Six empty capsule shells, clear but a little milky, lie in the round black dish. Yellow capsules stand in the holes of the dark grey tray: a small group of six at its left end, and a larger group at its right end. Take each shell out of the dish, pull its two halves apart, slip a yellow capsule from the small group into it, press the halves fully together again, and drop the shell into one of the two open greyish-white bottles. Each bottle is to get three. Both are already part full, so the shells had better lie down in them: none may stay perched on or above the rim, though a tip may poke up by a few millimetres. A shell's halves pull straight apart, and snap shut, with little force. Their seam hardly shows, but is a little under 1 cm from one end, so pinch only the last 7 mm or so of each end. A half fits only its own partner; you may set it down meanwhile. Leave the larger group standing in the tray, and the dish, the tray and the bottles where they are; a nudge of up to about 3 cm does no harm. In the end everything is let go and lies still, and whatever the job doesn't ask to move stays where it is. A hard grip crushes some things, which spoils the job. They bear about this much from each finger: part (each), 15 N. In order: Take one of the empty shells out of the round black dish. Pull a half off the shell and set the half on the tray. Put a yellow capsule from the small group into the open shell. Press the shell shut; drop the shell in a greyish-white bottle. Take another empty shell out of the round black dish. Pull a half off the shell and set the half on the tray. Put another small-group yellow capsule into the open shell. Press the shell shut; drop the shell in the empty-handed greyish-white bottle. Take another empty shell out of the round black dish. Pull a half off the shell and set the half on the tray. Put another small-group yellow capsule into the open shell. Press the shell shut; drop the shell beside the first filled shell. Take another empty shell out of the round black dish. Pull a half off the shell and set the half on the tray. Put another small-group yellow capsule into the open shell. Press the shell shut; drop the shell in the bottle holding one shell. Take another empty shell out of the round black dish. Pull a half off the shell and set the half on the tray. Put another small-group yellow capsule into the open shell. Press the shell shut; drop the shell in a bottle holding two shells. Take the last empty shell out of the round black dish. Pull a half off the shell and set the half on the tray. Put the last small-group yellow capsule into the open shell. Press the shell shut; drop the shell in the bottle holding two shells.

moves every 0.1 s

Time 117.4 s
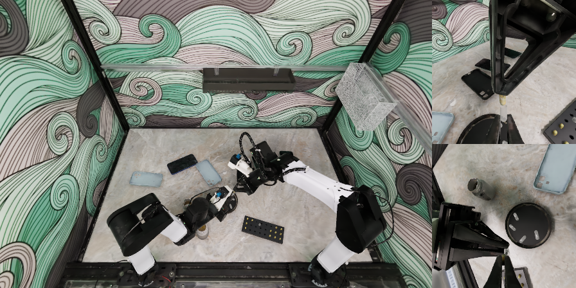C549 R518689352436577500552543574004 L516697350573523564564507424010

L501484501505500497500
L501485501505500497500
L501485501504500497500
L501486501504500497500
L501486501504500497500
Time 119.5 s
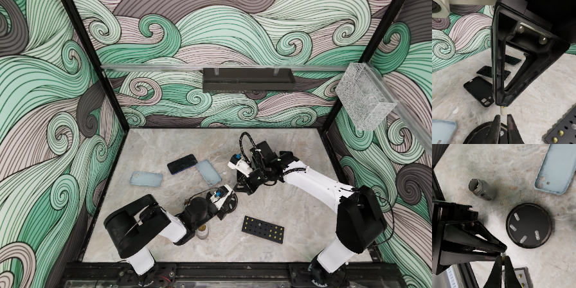C549 R518689351436577500552543574004 L516693350574517565564508424010

L501497500
L501497500
L501498500
R501501501500501499524 L500498501
R501501500500501499524 L501498500
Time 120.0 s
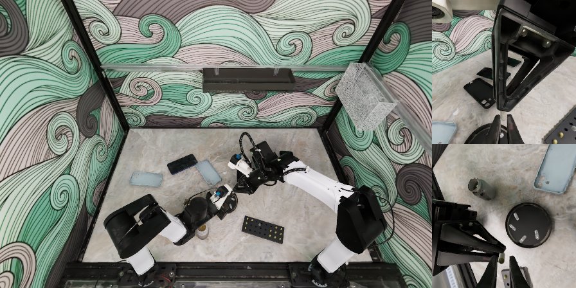C549 R518689351436577500552543574020 L516692350575515565564508424010

R500501500500500499513
L500504500
L499505500
L500505500
R499495500501500501500 L499510499497500503500
R499491500502500502500 L498515499496500505500
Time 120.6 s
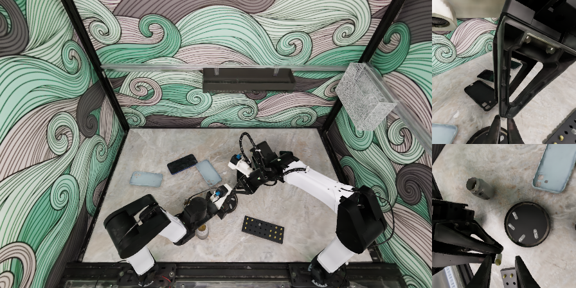C549 R519689352437577501553542574027 L516691350575514565564508424010

R500484499504500503500 L498519499494500506500
R500476499506500505500 L497522498493500508500
R510478499507507502500 L498520498493500505500
R519484498506514499500 L499515499493499502500
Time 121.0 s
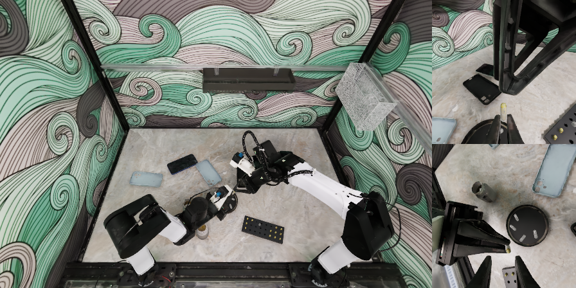C549 R519685351435576504552540575027 L516694350574519564564508424010

R524497495504520496500 L500511499494499499500
R524505495504524495500 L500511500493499498500
R521511494504526494500 L500511500494499499500
R518513493505526494500 L500509500496499499500
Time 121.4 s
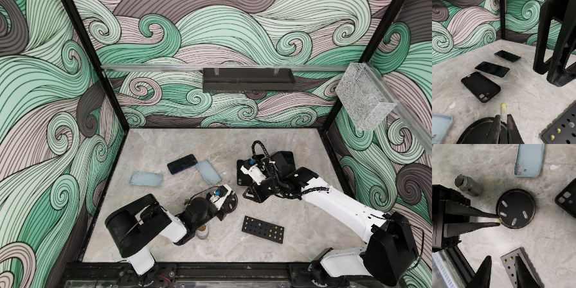C549 R529687344444581519571534562027 L516695350574520564565503424010

R515512495506527495500 L500507500
R516511497506528495500 L500507500
R516511498505529495500 L500507500
R516511498505530495500 L499506500
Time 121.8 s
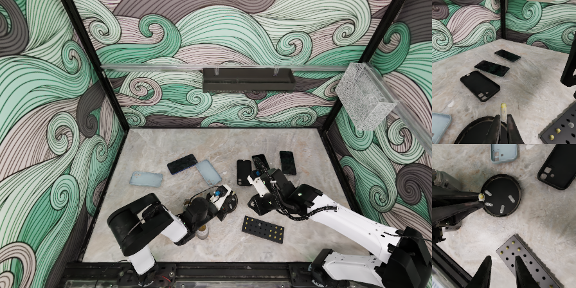C549 R534693338458585532585525545027 L516696350574521564565502424010

R516513497504531495500 L499504500
R517514496504531495500 L500502500
R518515496503531495500
R519517495503532494500
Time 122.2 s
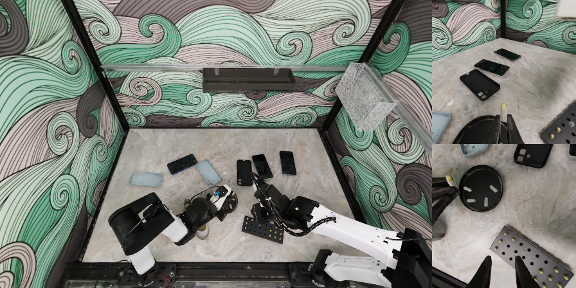C549 R537698333473587541595518524027 L516697350574521564565502424010

R519519495502532494500
R520522495501532493500
R519527497500532493500
R517530498499532492500
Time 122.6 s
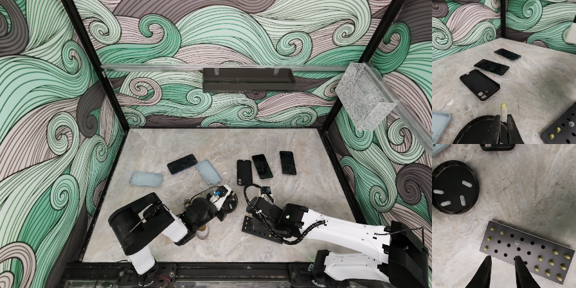C549 R540704329488589544599513501027 L516697350574521564565502424010

R513530501499531493500
R510528504500529494500
R506518506502523496500
R501511508504515498500
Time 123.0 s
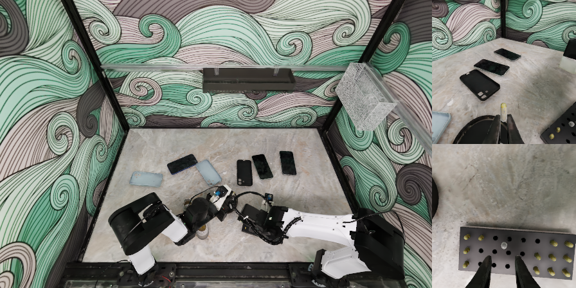C549 R544715328508591540596503474027 L516697350574521564565502424010

R498507508505509500500
R498507508505505500500
R498505508504503500500
R501507506503502498500
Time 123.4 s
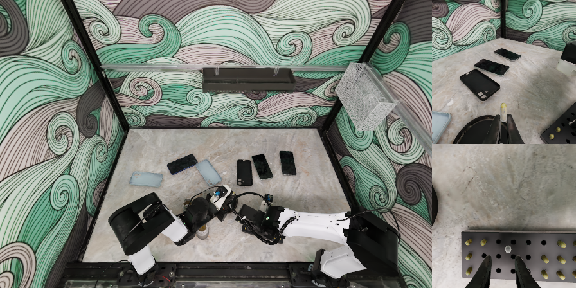C549 R543717329508591541595505470027 L516697350574521564565502424010

R504510504502502496500
R506511503501502495500
R507511503501502494500
R507510503501502494500
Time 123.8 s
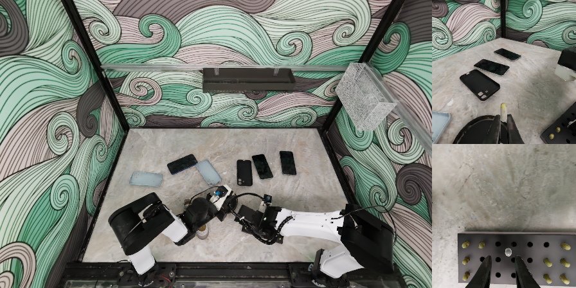C549 R543719329510591540595503469027 L516697350574521564565502424010

R506508503502502495500
R505507503502502496500
R505504504503501496500
R505504504503501496500
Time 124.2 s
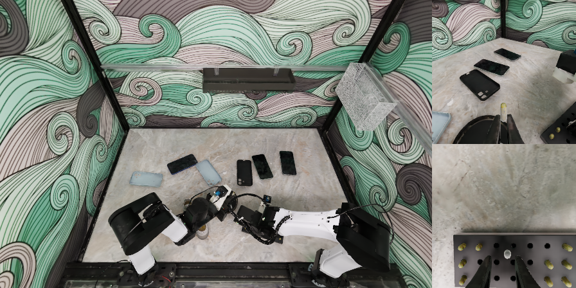C549 R543720329511591539595502469027 L516697350574521564565502424010

R506503503502501496500
R506503503502501496500
R505503503502501497500
R504502502502501498500
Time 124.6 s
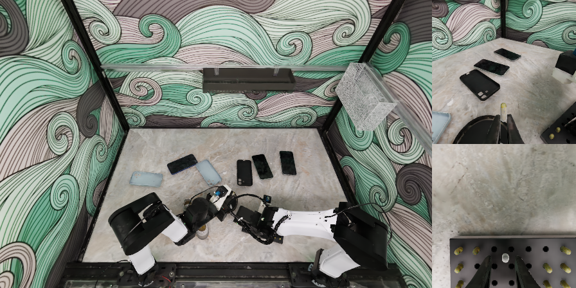C549 R544721329513591540595500468027 L516697350574521564565502424010

R503501501
hold
hold
hold
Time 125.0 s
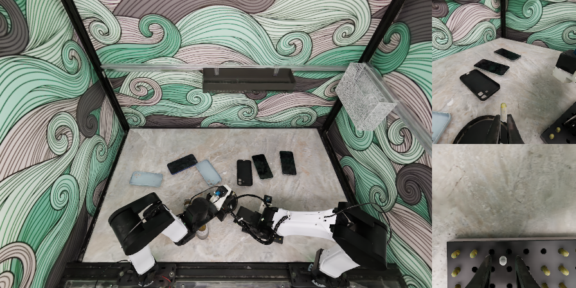C549 R545721330514590541595500468027 L516697350574521564565502424010

hold
R499500499499500500481
R499500499499500500481
R499500499500500500491
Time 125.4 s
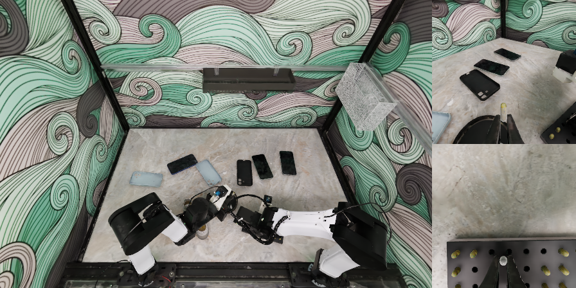C549 R545721330514590541595500467009 L516697350574521564565502424010

hold
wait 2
R499496501500500501500
R497491502501500503500
R495487503502500505500
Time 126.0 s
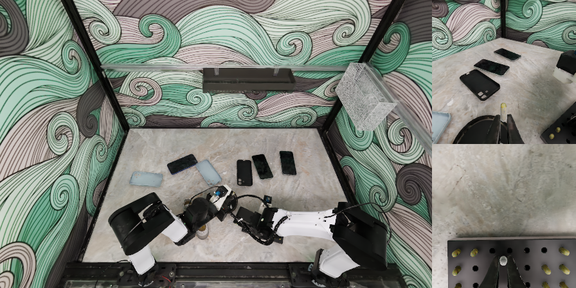C549 R544721329514590541595500468009 L516697350574521564565502424010

R493483504503500506500
R490475503504492508500
R488469503504485508500
R487465502504479508500
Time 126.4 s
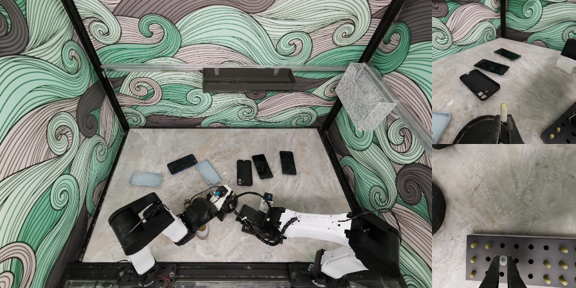C549 R542714330505589546596509474009 L516697350574521564565502424010

R488467500503475507500
R488471499502473506500
R488472500501472506500
R485473504501471507500
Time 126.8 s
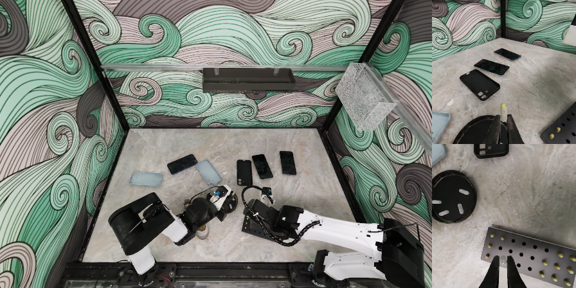C549 R540705331489587548599515496009 L516697350574521564565502424010

R482473506501470508500
R477472510501469509500
R473469513501469511500
R468465518502468513500
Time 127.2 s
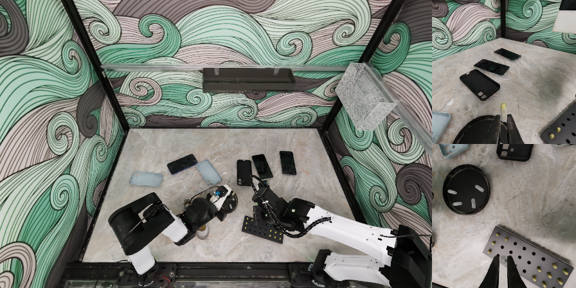C549 R539700334476588541597518518009 L516697350574521564565502424010

R466463521503467515500
R465466522503467515500
R466469522502466515500
R466468522502466515500
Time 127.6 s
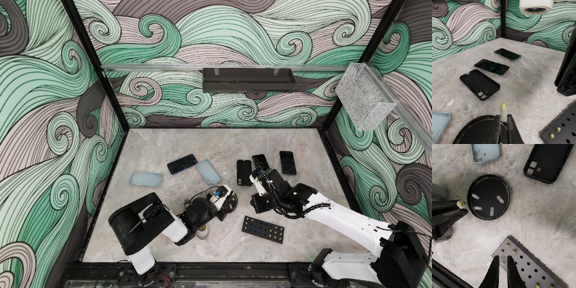C549 R535696341463587533590525536009 L516697350574521564565502424010

R466467522502466516500
R466468520502466516500
R468471516501467515500
R474476508501474513500
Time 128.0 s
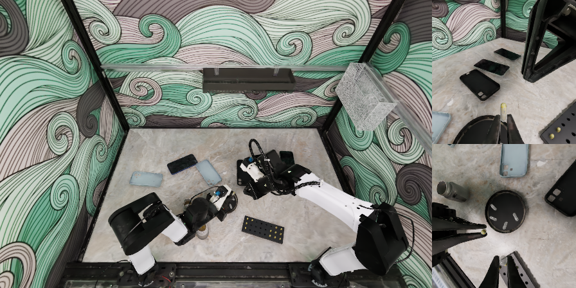C549 R528691350449583520576533556009 L516697350574521564565502424010

R476481503501476512500
R477484500500477512500
R477486503500479512500
R481486503500483511500
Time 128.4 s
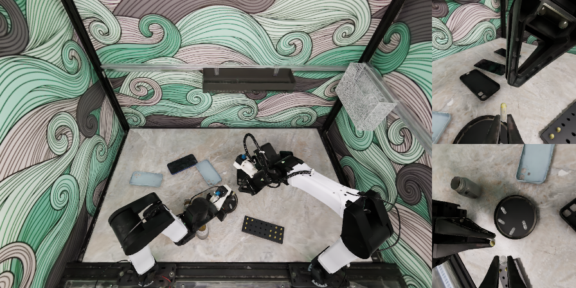C549 R524690353442581508563538568009 L516697350574521564565502424010

R484487499501488510500
R486487497502491510500
R486489496502493509500
R485491496502494509500
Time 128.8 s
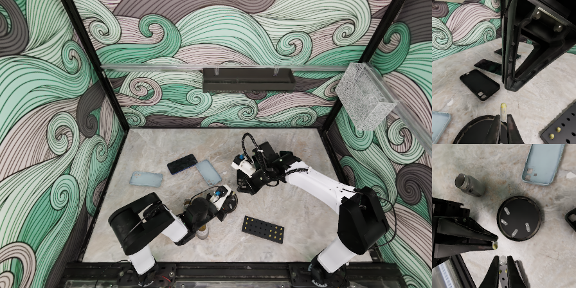C549 R522691353441580504558540571009 L516697350574521564565502424010

R486493497502495508500
R486495497502495508500
R487494497501495508500
R489493498501496508500
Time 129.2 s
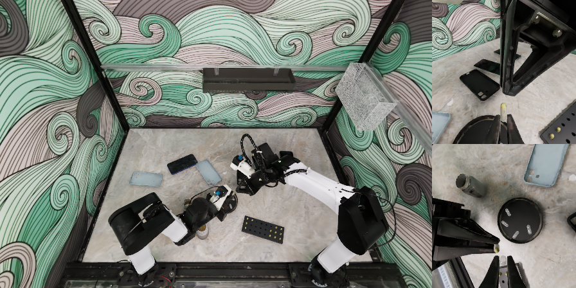C549 R521692352440580504557539572009 L516697350574521564565502424010

R489492498501496507500
R490492497500496507500
R490492497500496507500
R490491498500496507500
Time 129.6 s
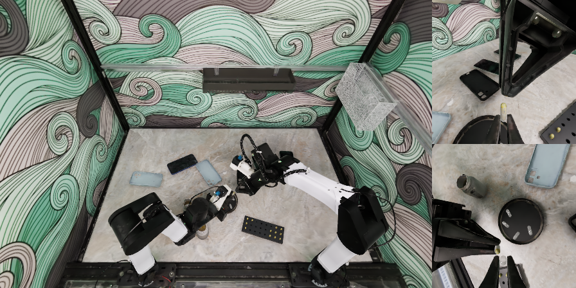C549 R520691352439579504556540572009 L516697350574521564565502424010

R491492498500497507500
R493494498500497505500
R496496499501498504500
R498498499
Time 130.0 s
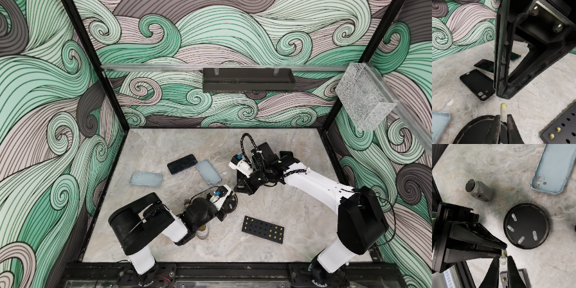C549 R518690352435576502553543573009 L516697350574521564565502424010

hold
hold
hold
hold
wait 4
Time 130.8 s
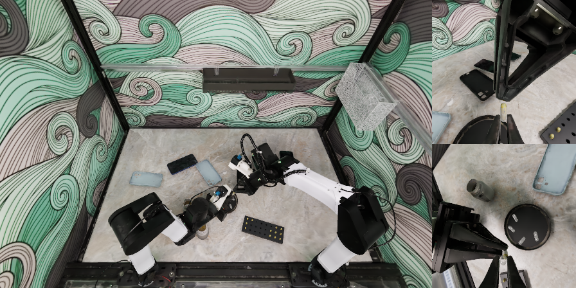C549 R518690352435576502552543574009 L516697350574521564565502424010

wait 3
L500497500
L500495500501500499500
L501492501502500497500
L501488501503500496500
L501488501503500496500
L501489501503500497500
L501491501503500497500
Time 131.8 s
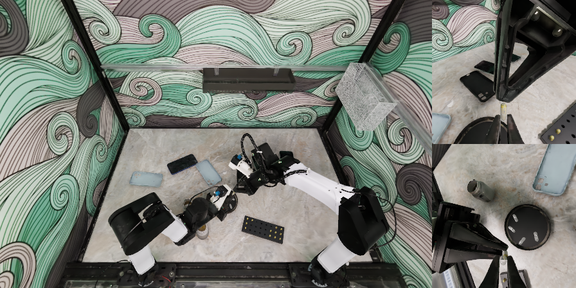C549 R518690352434575502552543574009 L516696350574520564565502424010

L501491501502500497500
L501492501502500497500
L501492501502500498500
L501492501502500498500
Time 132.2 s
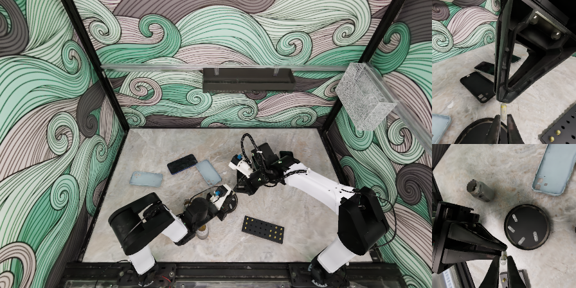C549 R518690352435576503552542574009 L516695350574519564565502424010

L501493500
L500494500
L500494500
L500496500
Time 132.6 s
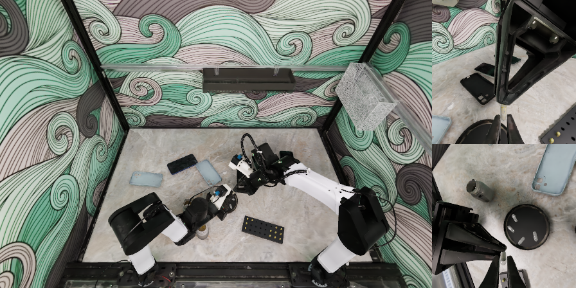C549 R518690352435576503552542574009 L516695350574518564565502424010

L500496500
L500496500
L500497500
L500498500
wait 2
L500496500501500498500
L501492501502500497500
L501492501502500497500
L501492501502500497500
L501493501502500497500
L501493501502500497500
